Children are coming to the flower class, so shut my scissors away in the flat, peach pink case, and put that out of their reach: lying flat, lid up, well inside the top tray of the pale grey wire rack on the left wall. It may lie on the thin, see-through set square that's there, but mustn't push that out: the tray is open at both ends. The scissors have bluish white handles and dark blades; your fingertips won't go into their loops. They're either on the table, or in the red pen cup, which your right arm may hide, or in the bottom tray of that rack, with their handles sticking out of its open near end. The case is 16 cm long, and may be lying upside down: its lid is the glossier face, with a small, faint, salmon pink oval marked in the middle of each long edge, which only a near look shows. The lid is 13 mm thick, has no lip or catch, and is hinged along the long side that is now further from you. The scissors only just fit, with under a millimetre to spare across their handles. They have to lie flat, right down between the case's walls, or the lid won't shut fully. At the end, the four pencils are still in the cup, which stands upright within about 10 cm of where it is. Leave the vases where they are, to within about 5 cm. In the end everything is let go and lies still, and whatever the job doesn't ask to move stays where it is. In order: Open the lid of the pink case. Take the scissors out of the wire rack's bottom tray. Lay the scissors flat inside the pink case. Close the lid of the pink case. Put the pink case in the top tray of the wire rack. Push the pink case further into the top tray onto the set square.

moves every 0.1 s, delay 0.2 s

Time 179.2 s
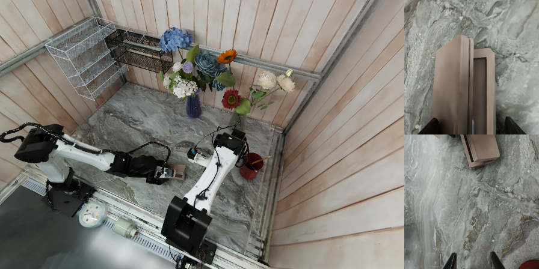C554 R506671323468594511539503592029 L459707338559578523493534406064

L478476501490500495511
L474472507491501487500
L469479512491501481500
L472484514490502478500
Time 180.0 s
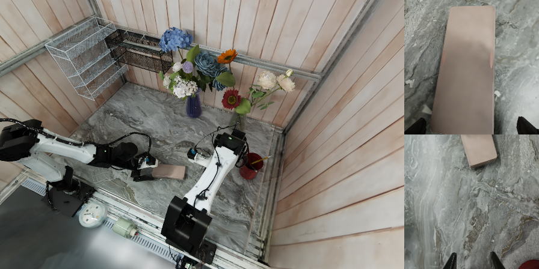C554 R506671323468594511539503592029 L441706342569572504498507400086

L495471506496506473500
L501477502499506477500
L505484500501505481500
L504494500500504485500
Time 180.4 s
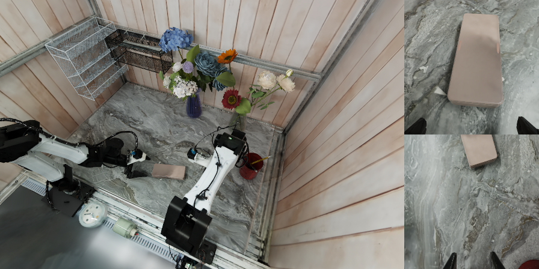C554 R506671323468594511539503592029 L434706345582557498499499400086

L502498501500503488500
L503495503501501489500
L503493503501501489500
L502494504501501490500
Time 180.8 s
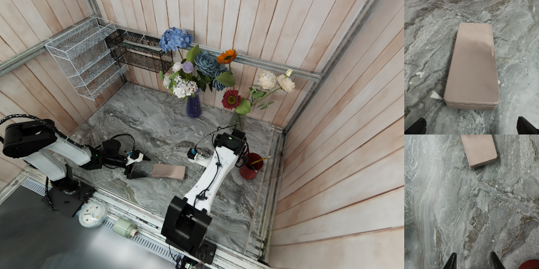C554 R506671323468594511539503592029 L434707345588547494495497400086

L501497504501501491500
L501496504501500492500
L501493503501500493500
L501490503502500494500
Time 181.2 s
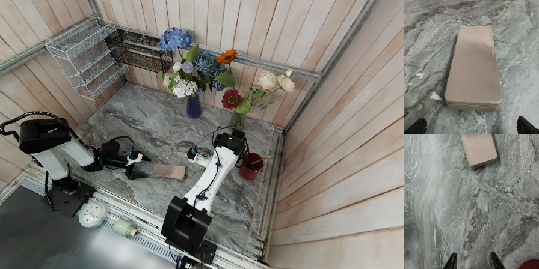C554 R506671323468594511539503592029 L435708345591541493494497400086

L501491503501500496500
L500494502
L499496502
L499497502
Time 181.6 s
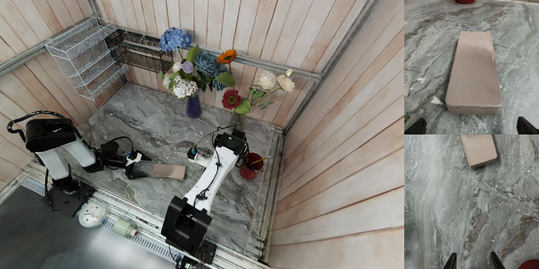C554 R506671323468594511539503592029 L435707345592538494494499400086

L500497501
L500497500
L500497500
L500498500
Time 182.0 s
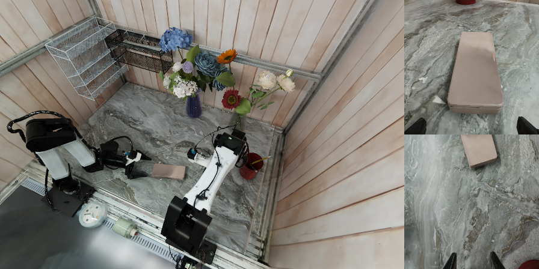C554 R506671323468594511539503592029 L435707346593537494494498400086

L501498501
hold
hold
L506507498501502500500
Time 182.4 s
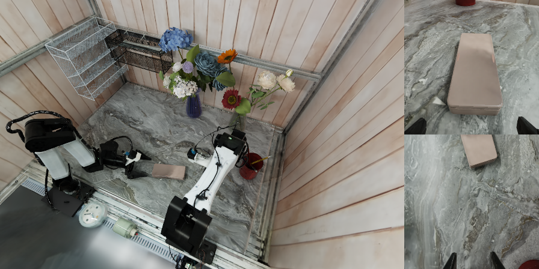C554 R506671323468594511539503592029 L435707346593537494494498400086

L511513496501504500500
L512514496500504500500
L515512496500503500500
L516505495501503498500
L517504495
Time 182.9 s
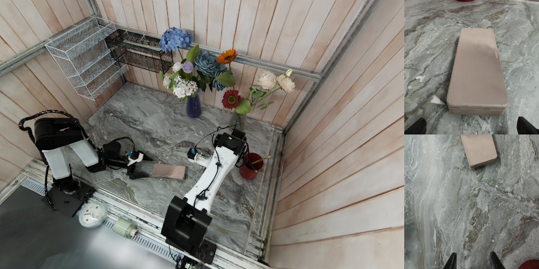C554 R506671323468594511539503592029 L436710346592537492493497400086

L512505497
L510506498
L510507498
L512508499
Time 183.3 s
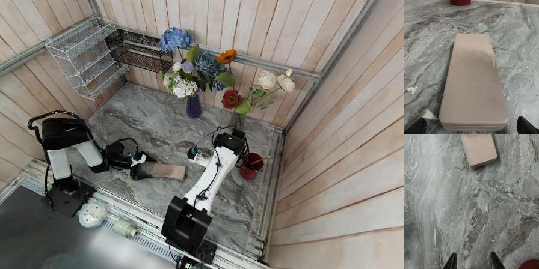C554 R506671323468594511539503592029 L440710345593535490490498401086

L512509499
L510509499
L507509499
L504508499
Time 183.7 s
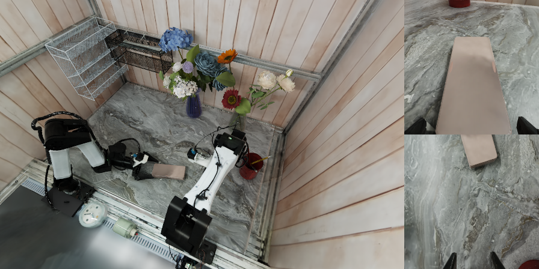C554 R506671323468594511539503592029 L443710345593534489489499401086

L503507500
L503507500
L503507500
L503506500
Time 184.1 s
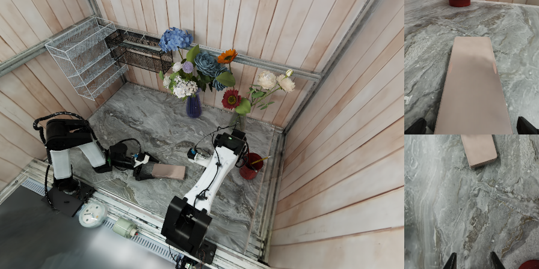C554 R506671323468594511539503592029 L444711344593535490490499401086

L502503500
hold
hold
hold
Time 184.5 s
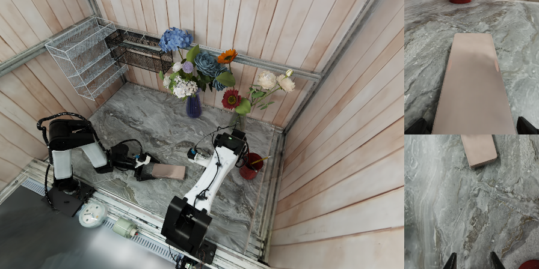C554 R506671323468594511539503592029 L444712344593536490490498400086

hold
L500500499500500500464
L500500499500500500464
L500501499500500500481
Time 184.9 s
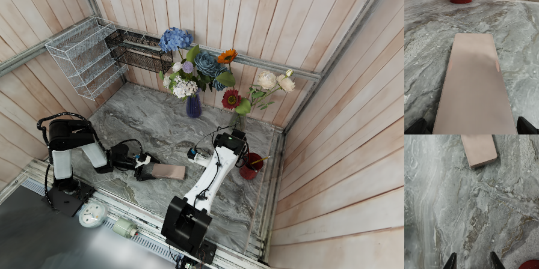C554 R506671323468594511539503592029 L445712345593536491491499400077

L499501500500500501487
L499501500500500501487
L499501500500500501487
L496479501500499501490
